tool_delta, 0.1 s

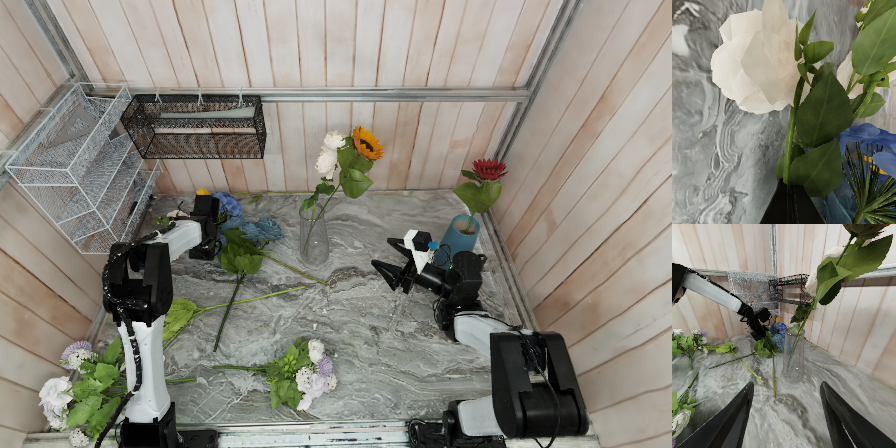R 112 675 466, -83 1 55, 55 1 83, 70. L -399 882 628, -36 85 38, 4 -39 92, 0. Camera 901, 0 77 63, 100 0 0

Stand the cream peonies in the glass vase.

R500500500500500500501 L499502498500500501499
